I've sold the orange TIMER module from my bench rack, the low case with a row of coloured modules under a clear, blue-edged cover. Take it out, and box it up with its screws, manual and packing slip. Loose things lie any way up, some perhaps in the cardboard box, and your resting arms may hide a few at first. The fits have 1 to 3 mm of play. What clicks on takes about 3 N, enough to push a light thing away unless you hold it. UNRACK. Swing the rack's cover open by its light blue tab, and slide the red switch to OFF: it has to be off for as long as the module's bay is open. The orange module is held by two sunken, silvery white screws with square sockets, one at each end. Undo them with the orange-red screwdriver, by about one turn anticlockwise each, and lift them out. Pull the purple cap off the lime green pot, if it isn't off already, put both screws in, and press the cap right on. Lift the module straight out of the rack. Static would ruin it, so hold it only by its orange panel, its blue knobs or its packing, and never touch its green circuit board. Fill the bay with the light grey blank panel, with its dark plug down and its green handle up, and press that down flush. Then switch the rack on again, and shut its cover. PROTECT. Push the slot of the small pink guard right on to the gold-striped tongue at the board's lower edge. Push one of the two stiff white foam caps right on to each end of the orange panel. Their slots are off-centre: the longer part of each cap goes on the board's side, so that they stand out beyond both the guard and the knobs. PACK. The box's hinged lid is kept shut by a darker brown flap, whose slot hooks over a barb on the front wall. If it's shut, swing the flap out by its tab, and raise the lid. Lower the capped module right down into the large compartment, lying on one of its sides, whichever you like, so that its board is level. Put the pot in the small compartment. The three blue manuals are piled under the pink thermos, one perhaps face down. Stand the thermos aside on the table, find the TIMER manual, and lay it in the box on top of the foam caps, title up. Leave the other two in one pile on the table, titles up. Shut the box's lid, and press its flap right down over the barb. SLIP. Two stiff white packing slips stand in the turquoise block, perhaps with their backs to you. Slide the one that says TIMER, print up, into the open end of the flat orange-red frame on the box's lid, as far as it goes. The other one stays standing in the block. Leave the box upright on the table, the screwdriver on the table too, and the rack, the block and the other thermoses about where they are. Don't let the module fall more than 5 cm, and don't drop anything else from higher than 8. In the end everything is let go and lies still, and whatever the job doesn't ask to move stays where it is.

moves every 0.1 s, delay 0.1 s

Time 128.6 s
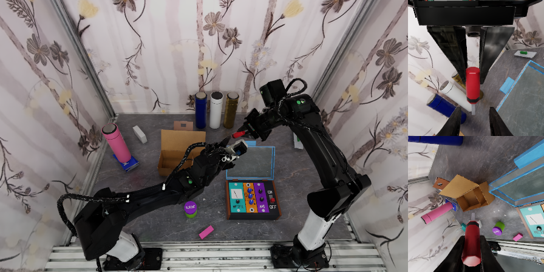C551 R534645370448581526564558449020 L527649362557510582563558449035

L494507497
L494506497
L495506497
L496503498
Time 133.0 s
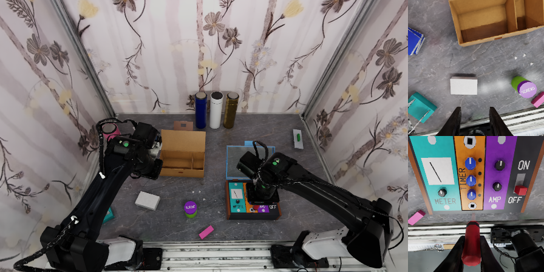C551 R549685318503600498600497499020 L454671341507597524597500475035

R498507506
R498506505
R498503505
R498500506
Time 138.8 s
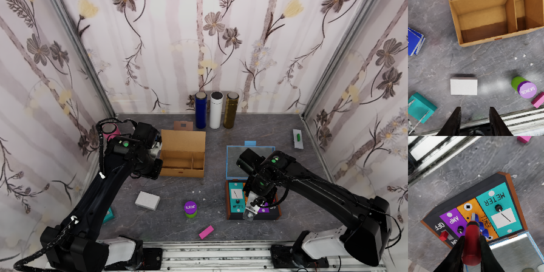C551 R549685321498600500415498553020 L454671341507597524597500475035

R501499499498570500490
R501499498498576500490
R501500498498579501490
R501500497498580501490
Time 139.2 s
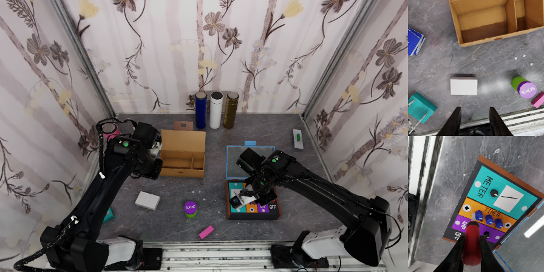C551 R549685321499600501463498593020 L454671341507597524597500475035

R501501497498581501490
R501501496498581501490
R501501495499582501490
R501502495499582501490
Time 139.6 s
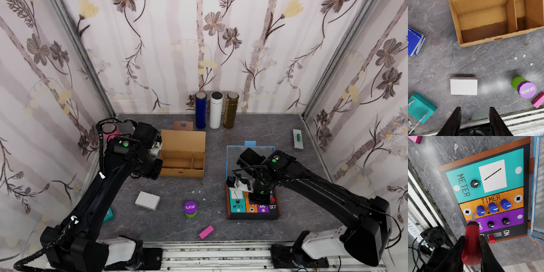C551 R548685321500600502545498589020 L454671341507597524597500475035

R501502494499582501490
R501502494499581501490
R501501494499581501490
R501501494499581501490
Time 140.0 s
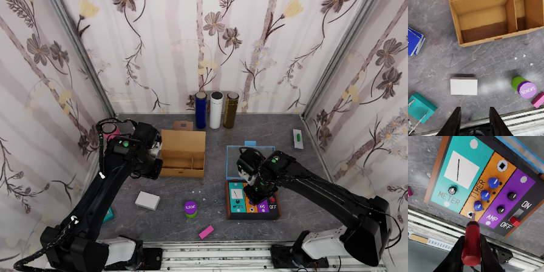C551 R548685321501600501595499532020 L454671341507597524597500475035

R500501494499581501490
R500501494499569501490
R500501494499558500490
R500501494499538500490
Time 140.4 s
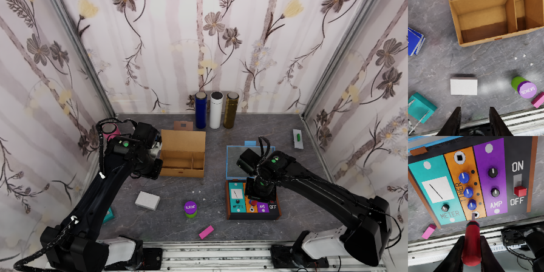C551 R549686322501600501593499465020 L454671341507597524597500475035

R500501494499523500490
R500501494499512500490
R500501494499506500490
R500501494499503500490
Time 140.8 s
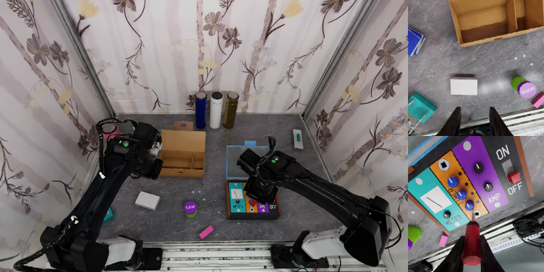C551 R549686322501600501586499448020 L454671341507597524597500475035

R500501494
R500500495
R500499497
hold
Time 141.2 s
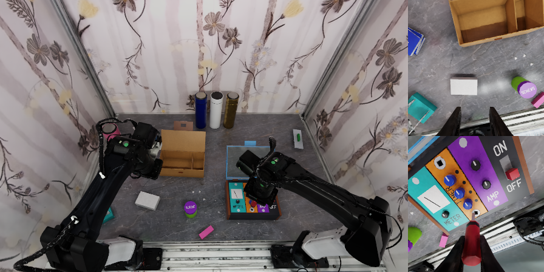C551 R549686321501600501585499447020 L454671341507597524597500475035

hold
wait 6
R501501499
R502502498
R502503498
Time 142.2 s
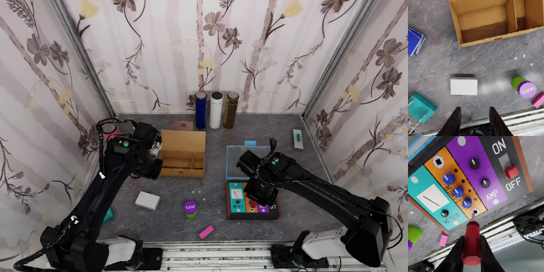C551 R549686320501600500585499447020 L454671341507597524597500475035

R501502499
hold
hold
hold
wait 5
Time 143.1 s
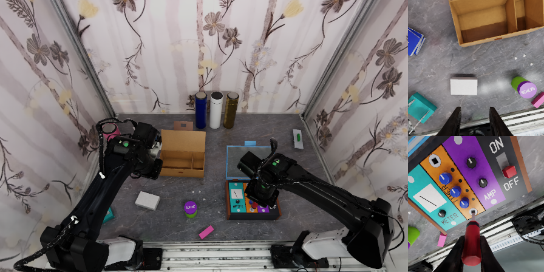C551 R549686320501600500585499447020 L454671341507597524597500475035

hold
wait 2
R500502501
R501503501
R501504501
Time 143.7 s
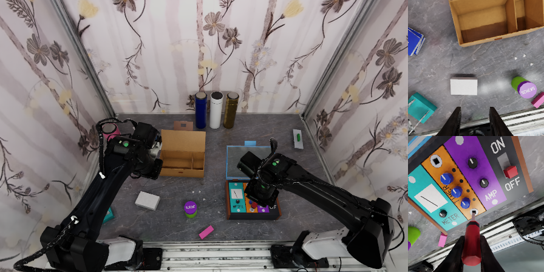C551 R549687320501600500585499447020 L454671341507597524597500475035

R500504501
R500506501
R500508501
R500506501
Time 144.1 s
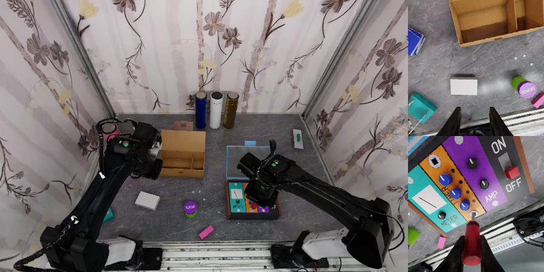C551 R549689320502600500585499447020 L454671341507597524597500475035

R500504501
R500505500
R501505500
R500500500500500500490
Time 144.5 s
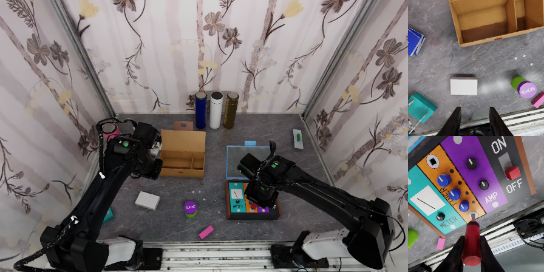C551 R550689320501600501585499447020 L454671341507597524597500475035

hold
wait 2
R500500501500492500490
R500500501500483500490
R500500501500467499490
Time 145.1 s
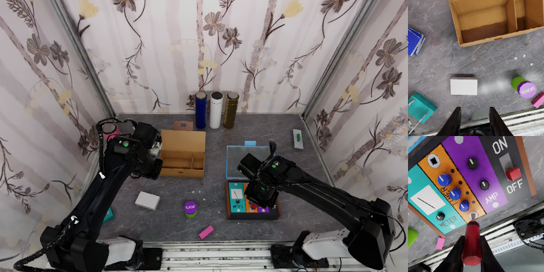C551 R550689320501600501587500450020 L454671341507597524597500475035

R501499501499455499490
R501499502499446499490
R501499502499441499490
R500499502499439499490
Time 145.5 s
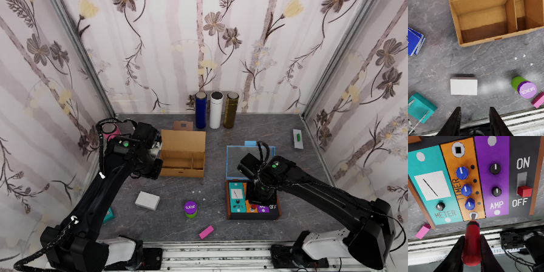C551 R549689320500600501600500496020 L454671341507597524597500475035

R500499502499438499490
R501499502499437499490
R501499503499437499490
R501499503500437499490
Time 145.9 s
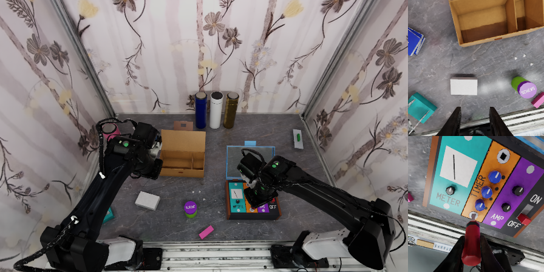C551 R548689319499600501588501547020 L454671341507597524597500475035

R501499503500437498490
R502499504500437498490
R502499505501437498490
R502499505501437498490
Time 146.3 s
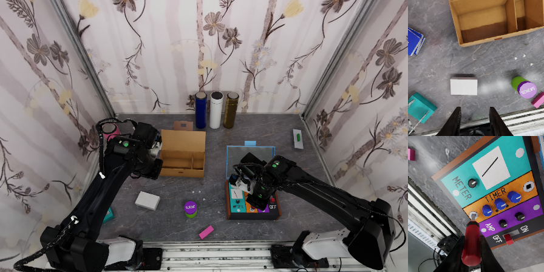C551 R548688318497600500539501592020 L454671341507597524597500475035

R501499505501438498490
R501499506501438498490
R501499506501438498490
R501499506502437498490
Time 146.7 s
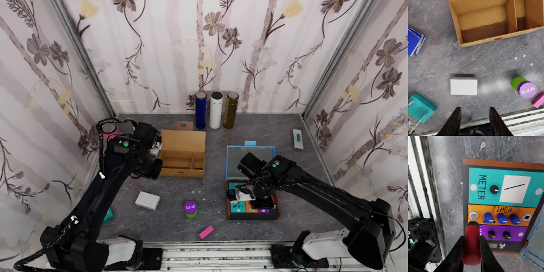C551 R549688318497600499487501599020 L454671341507597524597500475035

R501499506502437499490
R501499507502437499490
R501499507502437499490
R500499507502446499490
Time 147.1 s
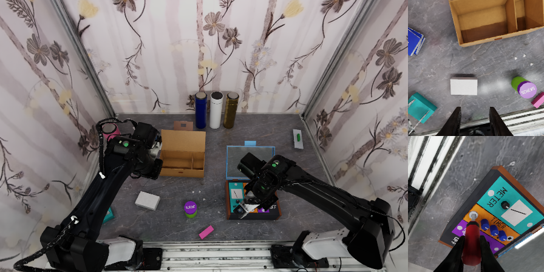C551 R549688317498600497433500574020 L454671341507597524597500475035

R500499507502456499490
R499499507501471499490
R499499508501483499490
R499496508501499499490
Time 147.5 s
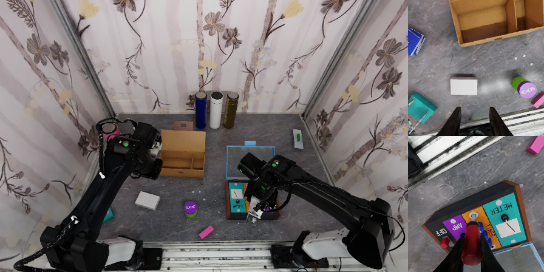C551 R550688317498600497409500541020 L454671341507597524597500475035

R499492508501510499490
R499488508502512499490
R499484508502511500490
R499487508502527500490
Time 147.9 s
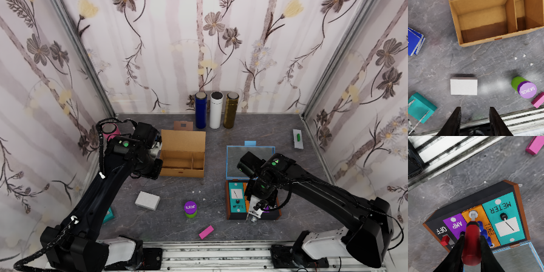C551 R550686318498600497410500544020 L454671341507597524597500475035

R500491507501545499490
R503496505500562499490
R504498504499572499490
R503498503499577499490
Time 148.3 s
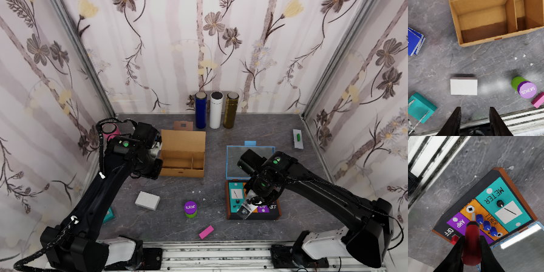C551 R549684319498600500439499579020 L454671341507597524597500475035

R503499502499580500490
R503499502499581500490
R503499501499582500490
R504500501499582500490
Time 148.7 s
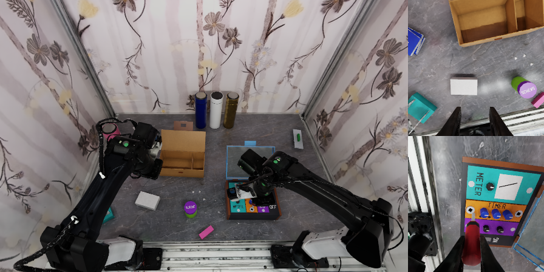C551 R549684319499600501508500600020 L454671341507597524597500475035

R504500501499583500490
R504500500500583500490
R504501499500583500490
R504501499500582500490
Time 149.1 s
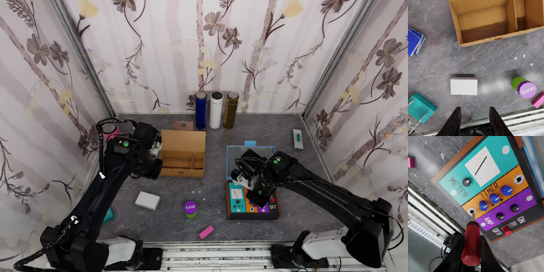C551 R549685319500600500575500566020 L454671341507597524597500475035

R504500499500582500490
R503500500500582500490
R503500499500582499490
R503500499500571499490
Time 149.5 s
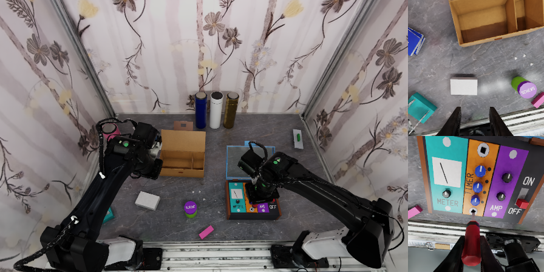C551 R549685319500600500600500505020 L454671341507597524597500475035

R503500499500559499490
R503500500500539499490
R503500500500524499490
R503500500500513499490
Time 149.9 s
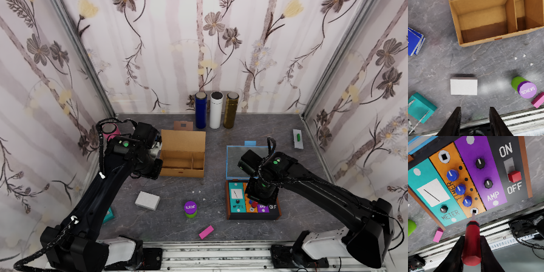C551 R549685320500600499589500455020 L454671341507597524597500475035

R503500499500508499490
R503500499500505499490
R502500500500504499490
R502500500
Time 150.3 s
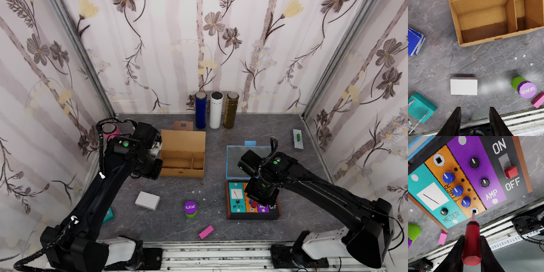C551 R549685320500600499585499448020 L454671341507597524597500475035

R502499500
R502499500
R502499500
hold
